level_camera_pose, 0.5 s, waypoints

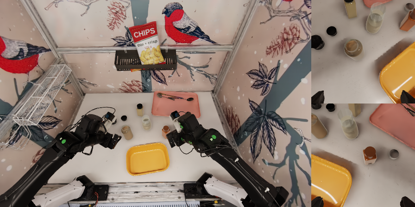R 96 637 345, -32 76 56, 86 0 50, 88. L -226 641 341, 30 77 56, 87 0 -49, 88. Camera 883, -1 76 65, 100 1 0
R524659336468576556586500550088 L444660335530577556587500451088

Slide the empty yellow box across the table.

R520671332479588542592504538076 L443664354529584547583503444088
